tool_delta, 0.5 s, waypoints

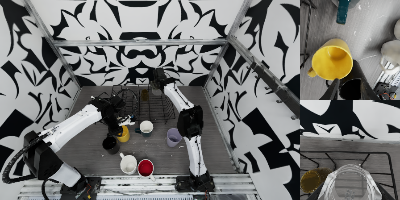R 60 631 642, -6 72 69, 100 0 9, 73. L -172 657 287, 14 99 -7, 35 -12 -93, 34. Camera 802, 0 78 62, 100 -1 0

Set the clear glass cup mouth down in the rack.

R472500529500500500476 L503501531500501500500
